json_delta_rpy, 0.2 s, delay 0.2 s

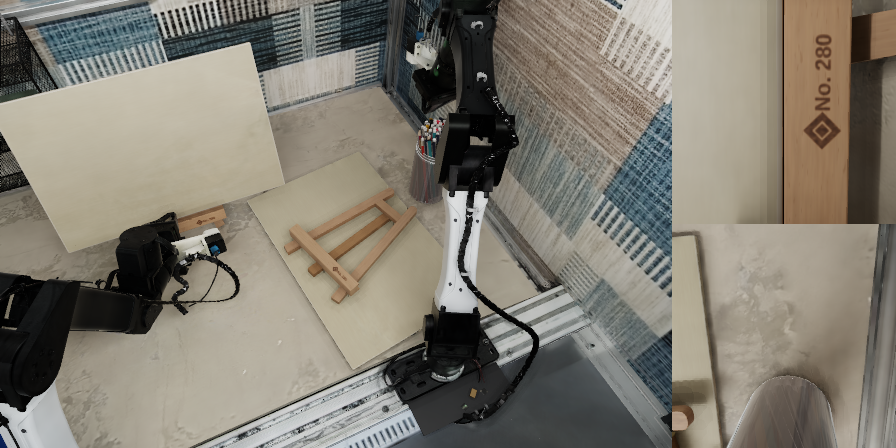R 425 -491 198, 24 5 -97, 4 -100 -4, 12. L 433 65 71, 86 -36 -37, -39 2 -92, 54. Camera -209 -4 863, 54 -24 -81, -40 -92 0

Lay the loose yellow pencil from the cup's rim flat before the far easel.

{"right": {"grip": 0.12}, "left": {"position": {"x": -7.0, "y": -44.1, "z": 8.4}, "rotation": {"roll": -8.8, "pitch": 6.2, "yaw": -1.9}, "grip": 0.21}}
